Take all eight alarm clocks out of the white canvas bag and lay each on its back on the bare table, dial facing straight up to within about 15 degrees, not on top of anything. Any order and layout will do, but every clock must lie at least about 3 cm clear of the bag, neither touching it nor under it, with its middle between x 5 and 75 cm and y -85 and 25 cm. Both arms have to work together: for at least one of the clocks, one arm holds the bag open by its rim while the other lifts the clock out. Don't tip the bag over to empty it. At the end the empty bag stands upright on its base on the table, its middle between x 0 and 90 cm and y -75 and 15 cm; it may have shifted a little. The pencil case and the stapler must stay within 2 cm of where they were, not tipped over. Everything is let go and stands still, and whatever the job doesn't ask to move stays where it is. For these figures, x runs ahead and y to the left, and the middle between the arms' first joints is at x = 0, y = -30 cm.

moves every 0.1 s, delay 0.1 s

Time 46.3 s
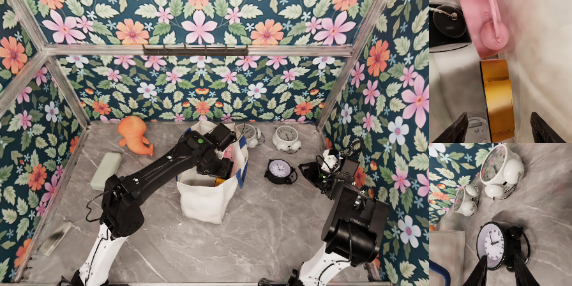C550 R585702384466556575573567483030 L504694371526593525593483467068

R496497491493499502500
R496512492492499503500
R498515494492499502500
R499512496494499501500
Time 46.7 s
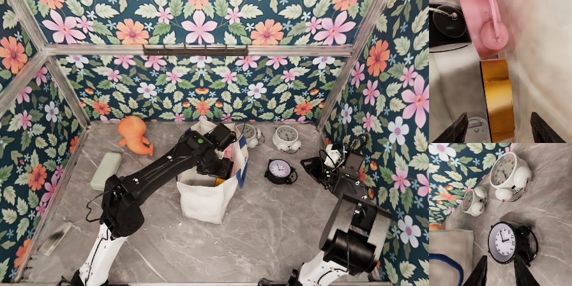C550 R584696383465557574572567482030 L504693371526593525593483467068

R500511497495499501500
R501509499496500500500
R501508500
R501506500
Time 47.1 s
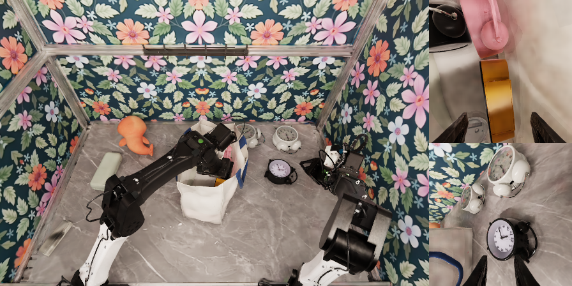C550 R584698382464559572572567481030 L504694371526593525593483467068

R501504500
R502502501
R502501501
R502501501
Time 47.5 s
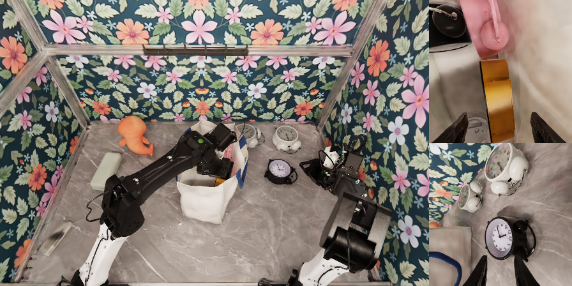C550 R584699382464560571571567480030 L504694371526593525593483467068

hold
hold
hold
hold
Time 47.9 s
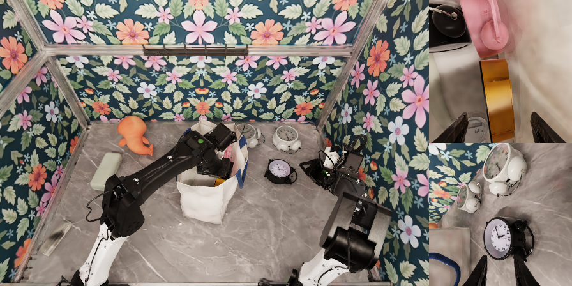C550 R584699382465561571572566479030 L504694371526593525593483467068

L502511500498499502500
L504523501496498504500
L504534500496498505500
L502540497495498505500
L502537495497498503500
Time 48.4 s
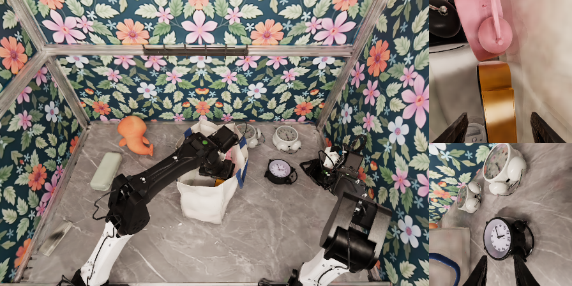C550 R584699382465561571572566479030 L505702371522595521594485468068

L503533497
L504523499
L504511501
L505502502
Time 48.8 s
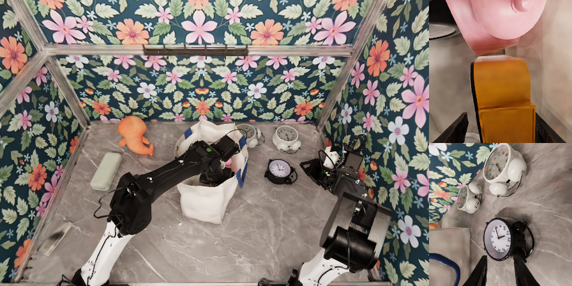C550 R584699383465561571572566479030 L505710370521596519594486470068

L503502500
L501502499
L500503498
L500502498
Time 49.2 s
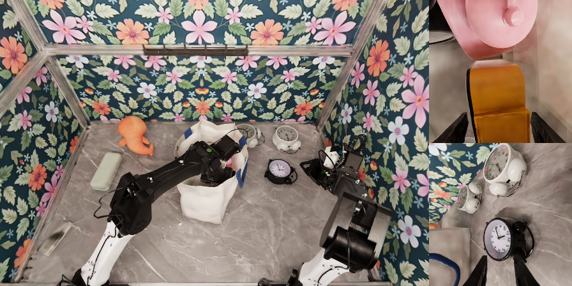C550 R584699383465561571572566479030 L506710371522595521594485470068

hold
hold
L499498501
hold
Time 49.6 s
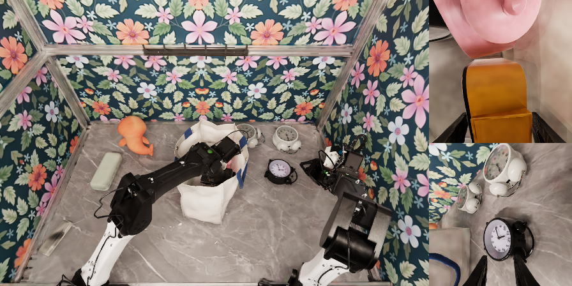C550 R584699383465561571572566479030 L506711370521595521594485470068

hold
L499498500
L500498500
L500498500
L500497500
L500497500
L500497500
L500497500
L500497500
L500497500
L500498500
L500498500
L500497500
L500498500
L500497500500500500460
L500497500500500500460
L500497500500500500460
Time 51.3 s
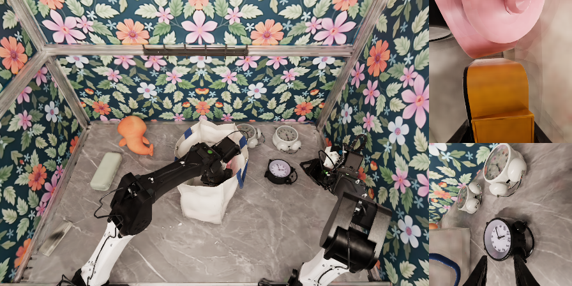C550 R584699383465561571572566479030 L505711370520596521595486470046

L502500499499501499460
L503500499499501499460
L503499499500501499460
L501491500
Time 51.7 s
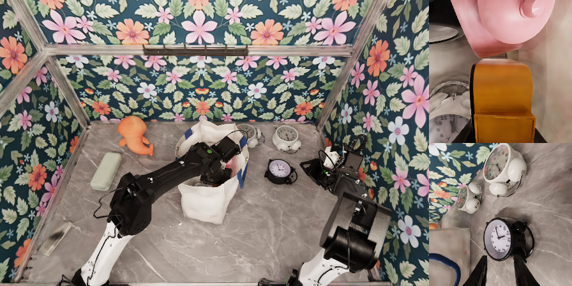C550 R584699383465561571572566479030 L505710370520596521595487471043

L500482501
L498470501501500498490
L495462501502499496490
L489458500503498495490
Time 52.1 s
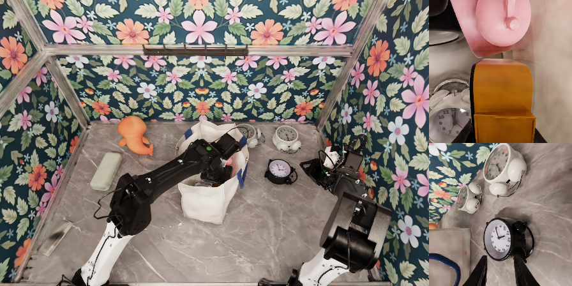C550 R584699383465561571572566479030 L506706370522595522594485470043

L484450500504497493490
L482439504507495490490
L477436509508493489490
L474438515509491488490
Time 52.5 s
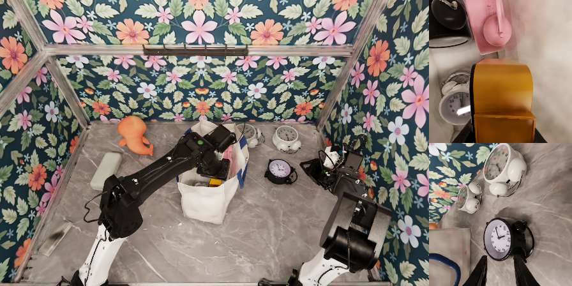C550 R584699383465561571572566479030 L503691370528592526593480470043

L472441517509490487490
L470443517509489486490
L470442516510488484490
L469440514511487481490
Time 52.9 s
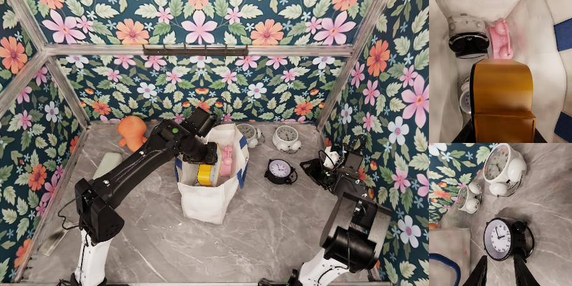C550 R584699383465561571572566479030 L494673373535586536593472477043

L468439512512486479490
L469443509512486479490
L471448509512486480490
L484464509509491485490
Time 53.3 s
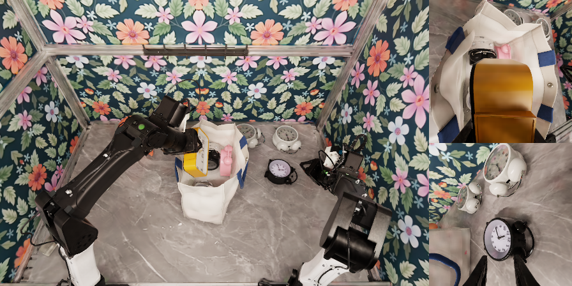C550 R584699383465561571572566479030 L480655374543575550590457487043

L495478510507494489490
L504489511505497493490
L505495511503498495490
L504494510504499496490
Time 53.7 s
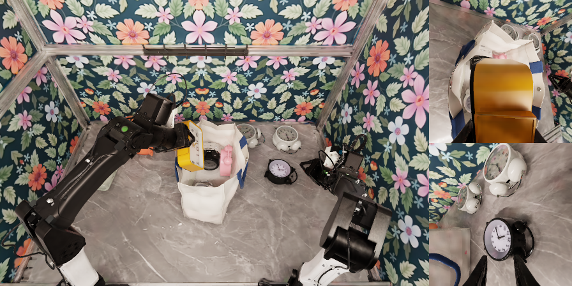C550 R584699383465561571572566479030 L478652374545571554588453490043

L504493510504499496490
L503494510504499496490
L502496508503499497490
L501499505
